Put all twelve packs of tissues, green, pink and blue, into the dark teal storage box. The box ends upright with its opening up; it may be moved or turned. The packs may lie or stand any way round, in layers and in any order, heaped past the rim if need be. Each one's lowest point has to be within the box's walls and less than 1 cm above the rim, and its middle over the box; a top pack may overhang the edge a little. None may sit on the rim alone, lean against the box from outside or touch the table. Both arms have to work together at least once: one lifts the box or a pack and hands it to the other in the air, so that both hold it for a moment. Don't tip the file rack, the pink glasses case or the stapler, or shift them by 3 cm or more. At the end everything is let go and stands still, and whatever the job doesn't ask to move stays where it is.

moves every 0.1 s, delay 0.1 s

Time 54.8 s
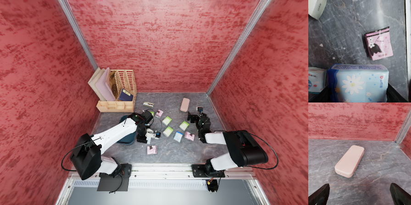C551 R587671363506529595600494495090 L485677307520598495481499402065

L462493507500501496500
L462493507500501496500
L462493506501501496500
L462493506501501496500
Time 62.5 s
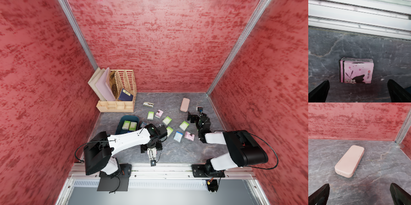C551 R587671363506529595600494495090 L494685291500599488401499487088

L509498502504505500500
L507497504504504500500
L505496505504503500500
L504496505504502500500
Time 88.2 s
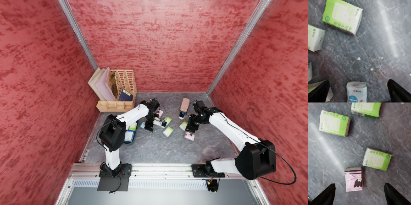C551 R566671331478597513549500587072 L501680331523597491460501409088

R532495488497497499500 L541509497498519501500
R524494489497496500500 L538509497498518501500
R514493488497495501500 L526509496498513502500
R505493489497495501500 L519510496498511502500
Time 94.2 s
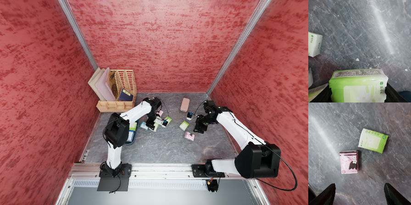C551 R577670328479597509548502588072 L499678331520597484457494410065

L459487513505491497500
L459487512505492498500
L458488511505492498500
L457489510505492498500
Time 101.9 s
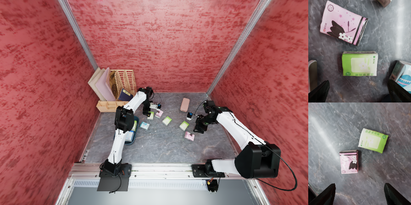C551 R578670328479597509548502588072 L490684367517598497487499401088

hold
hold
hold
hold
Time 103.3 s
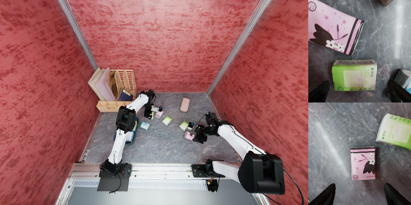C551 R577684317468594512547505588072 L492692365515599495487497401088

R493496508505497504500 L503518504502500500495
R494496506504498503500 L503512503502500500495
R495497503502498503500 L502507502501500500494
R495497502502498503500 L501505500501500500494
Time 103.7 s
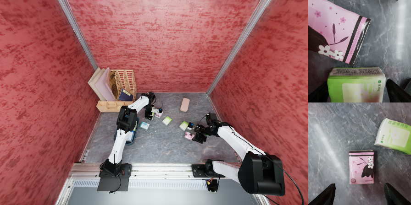C551 R576684318466593515546502589072 L493697366515599496488498401084

R495498501501498503500 L499505499500500500494
R497498501 L499505499500500500494
R498499501 L499505499500500500494
L499503499500500500494
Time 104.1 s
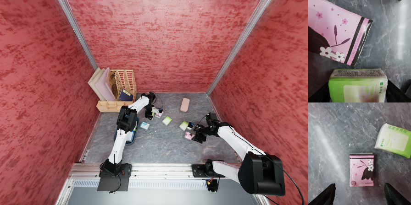C551 R575684318464592516544502590072 L493698366515599497488499401075

L500501500500500500494
L500500500500500500494
L499485500500500500494
L499471499500500500494
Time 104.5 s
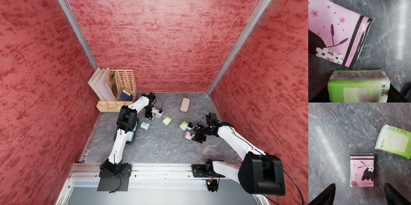C551 R575684318463592516544502590072 L493699366515599497488499401067

L495458498501500500494
L491448497501500499494
L487449494501500500494
L481446491502500499495
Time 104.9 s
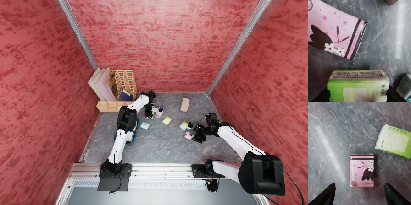C551 R575684318463592516544502590072 L493693365514599495488497401064

L474446490503500499507
L466452487503500499500
L461461483
L459472480
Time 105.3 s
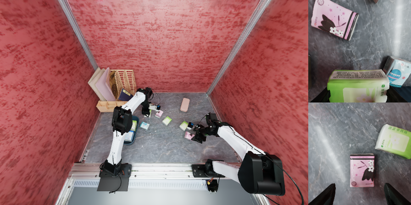C551 R575684318463592515544503590072 L486681362515599496489498401064

L460477481
L461481482502503498500
L462482485504503498500
L462484486505503498500
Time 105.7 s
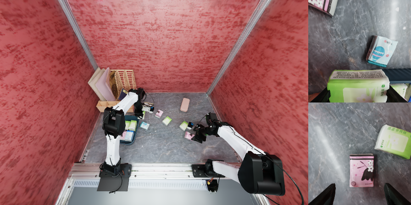C551 R575684319463592516544502590072 L473678355513599493490494401064

L463485487505503497500
L464487487506503497500
L464488487505503498500
L464488486505503498500
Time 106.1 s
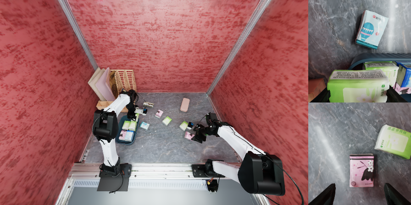C551 R575684319463592516544502590072 L460678349514599493491494401064

L467488488505504498500
L476489491505504498500
L481489493505504498500
L484489494505503498500
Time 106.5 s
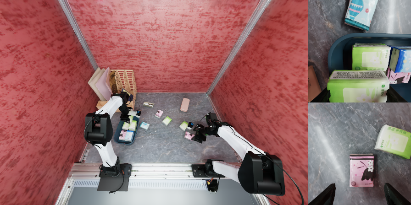C551 R575684319463592516544502590072 L449678345514599494490495401064

L484489493504503498500
L484489494504502498500
L490489496504502499500
L492489495503502499500
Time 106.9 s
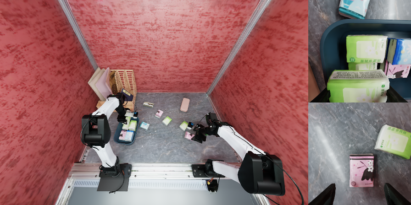C551 R575684319463592516544502590072 L444678343515599494490496401064

L493489496503502499500
L491489495503502499500
L490490495503501499500
L490489494503501499500
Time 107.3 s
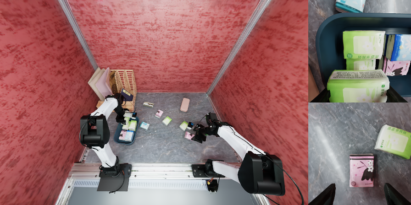C551 R575684319463592516544502590072 L442678342515599494489496401064

L493489496503501499500
L496489497503502499500
L498489498503502499500
L498490498503501499500
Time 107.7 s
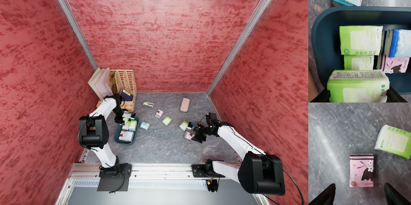C551 R575684319463592516544502590072 L441678342515599495489496401064

L498489498503501499500
L499490498503501499500
L499490499
L500494498
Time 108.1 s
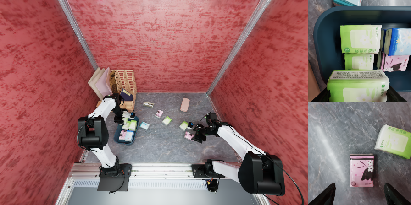C551 R575684319463592516544502590072 L440676342515599497488499401064

L501498498
L501500498
L502500498
L502500499
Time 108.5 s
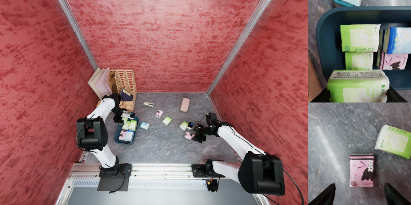C551 R575684319463592516544502590072 L440675341515599498487499401064

hold
hold
hold
hold
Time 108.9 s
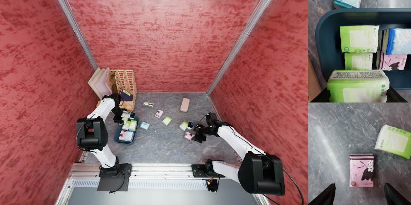C551 R575684319463592516544502590072 L440675341516599497487499401064

R498500503 L501514501
R495501507500499499500 L502528501
R494511508 L502537502
R493520507 L501538506
R493528505 L501532510
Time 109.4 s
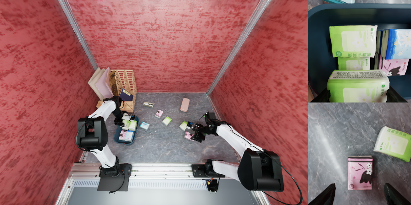C551 R574685320464592515543502590072 L440682339516599495487497401064

R493534502 L501527510
R494531502 L501519509
R495526504 L501514507
R496516505503501500495 L501510505501500500514
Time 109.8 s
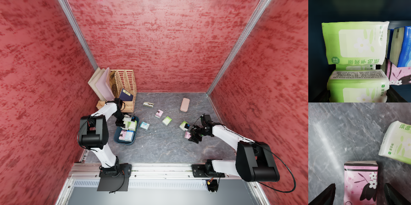C551 R572694321464592513543504590072 L440688340516599497487499401064

R497509503502501501495 L501509503500500500514
R498505501501501501494 L501495502499500500509
R498505498500501500494 L501480502
R498505496499500500494 L510468502499500498500
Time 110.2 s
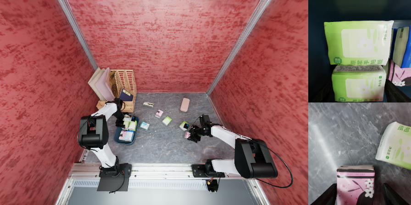C551 R572696323464592516543501590065 L440688341516599498487500401077

R499505495499500500494 L519461502
R499504495499500500494 L518471498
R499503496499500500494 L524475496499498491512
R499501498499500500494 L526477496499496484512
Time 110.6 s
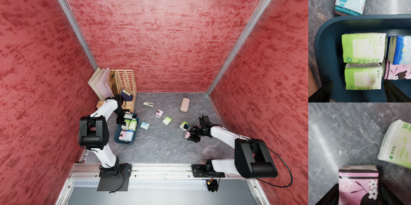C551 R572697322464592516543502590057 L444679342518598497486500401079

R500500500500500500494 L530477499500495478507
R500500500500500500494 L533475502502494475500
R500486500500500500494 L534474503502494473500
R500471500500500500494 L535475503502493472500
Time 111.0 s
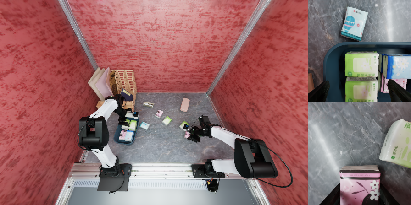C551 R571697322464592515543502590049 L453676341536593496489500401088

R496457503497503505494 L535477503502494472500
R492448505494505510494 L535479502502494473500
R492462500493505510494 L526483503502495479500
R486470496488507514494 L526482504503495479500
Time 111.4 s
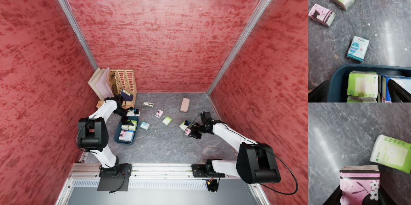C551 R571686325462591516545503589044 L462671340558581498495501400088

R480475494484509517495 L529481505503495477500
R474472501483511521495 L533480505503494474500
R471471506484512522507 L535478506504494472500
R468472506484512523500 L536476507504494471500
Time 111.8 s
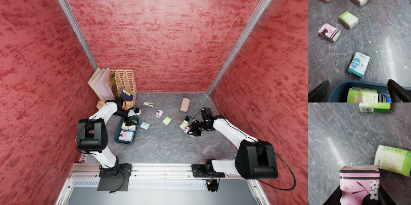C551 R566680326451587509551519584044 L470669340573568502502501400088

R466473506483513524500 L537474507505495471500
R463474508483512524500 L537473508505495470500
R463474509483512524500 L537472509506495470500
R463474512484512524500 L536471511506495470500
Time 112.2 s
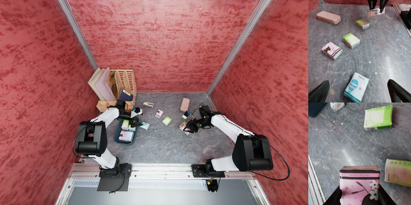C551 R558675328437577503555542572044 L480667339588547507509498400088

R463473514485513524500 L535468512507495470500
R463473516486513525500 L535464514509495470500
R463473518487513525500 L535460515510495470500
R463474519487513525500 L536459512511496473500
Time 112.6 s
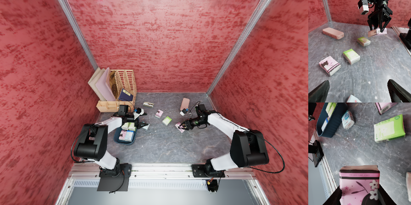C551 R548671331423564501554563556044 L489665339596526513515494401088

R463476517486512525500 L537462509510497475500
R464477517485512525500 L530467505508498480500
R465476518486512525500 L521470504508497484500
R465474520487511525500 L511471506509496489500
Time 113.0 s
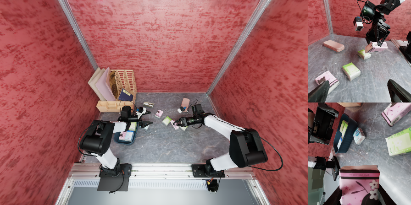C551 R538668334413548504546580538044 L498661340599510513514492401088

R465472521488511525500 L503476508509495493500
R465469523489511525500 L500483508507496495500
R466467523490511524500 L500489507506496497500
R467465524491512524500 L500493506505496498500
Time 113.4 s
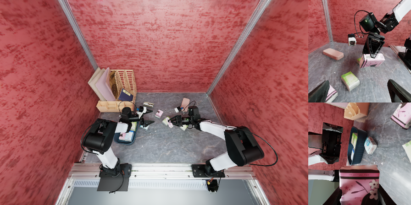C551 R528667338406532509533593517044 L500656340599503513514495401088

R469464524493512524500 L500496505504497499500
R479468520497511519500 L499498504503497499500
R483468519499510516500 L500500503
R485469517501509514500
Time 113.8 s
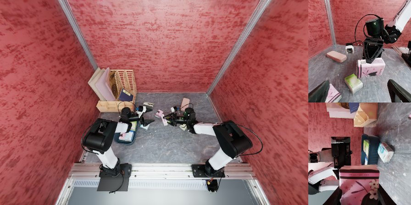C551 R518663342403517515517599501044 L500655342599501517517498401088

R485472516501508513500
R486477515501507511500
R491478513503506509500
R492477513505506508500
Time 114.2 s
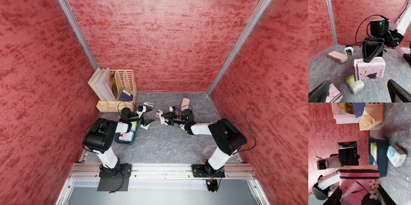C551 R514661344402510519509599493044 L500655342598501518518499402088

R492477513507505507500
R491478513507504506500
R491480513506503505500
R491480512506503505500
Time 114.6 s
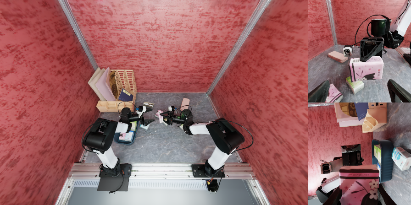C551 R512659345403507522505600491044 L500655342598501518518499402088

R493482510506503505500
R496484508507503504500
R498485508507503503500
R499485508507502503500
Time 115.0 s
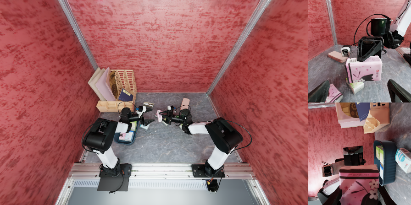C551 R510658346403506523503599490044 L500655342598501518518499402088

R499485507507502503500
R499485507507502503500
R499487506507502503500
R500491504505501502500
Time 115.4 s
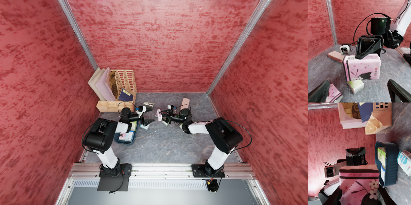C551 R510656347403503524502600493044 L500655342598501518518499402088

R500495502503500501500
hold
hold
hold
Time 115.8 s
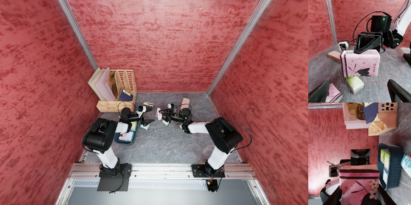C551 R509654348403501525500600497044 L500655342598501518518498402088

R500502500
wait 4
L510498500499501500500
L519497500
L519497501
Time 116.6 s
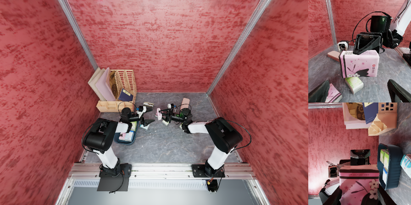C551 R509654348403501525500600497044 L501655341599501516517498401088

L518495506500499500500
L515495511500497499500
L514495511500497499500
L514495510
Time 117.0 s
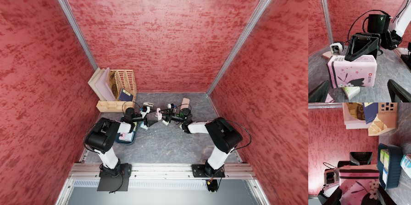C551 R509654348403501525500600497044 L507656340599502515515496401088

L511494510
L511493509
L511494508
L511494507
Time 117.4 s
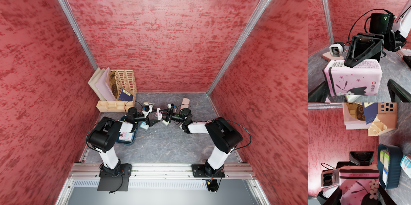C551 R509654348403501525500600497044 L510656342599502516516496401088

L509494506
L506494505501499499495
L505494504501499499495
L504494504501500499494
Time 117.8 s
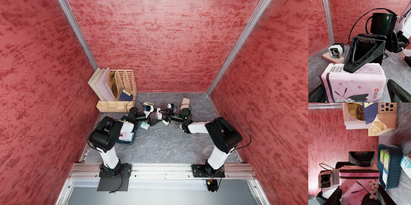C551 R509654348403501525500600497044 L512656342599502517517496402086

L504494504501500499494
L503494504501500499494
L503494503501501499494
L503494502501501499494
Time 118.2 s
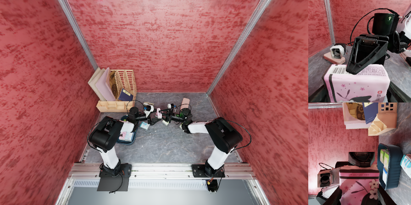C551 R509654348403501525500600497044 L512656343598502518518496402078

L502496501501501499494
L501497499501501500494
L501498499501500500494
L501498499501500500494
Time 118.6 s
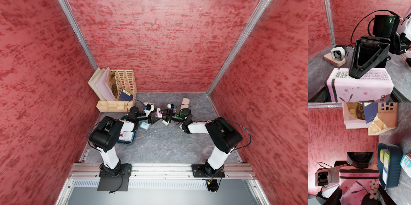C551 R509654348403501524501600497044 L513655344598502518518496402070

L501498499501500500494
L501498499501500500494
L501498499501501500494
L501498499501501500495
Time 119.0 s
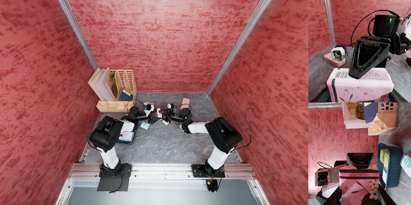C551 R509654348403501524501600497044 L513655344598502518518496402066

L501498499501500500495
L500498499501500500507
hold
hold
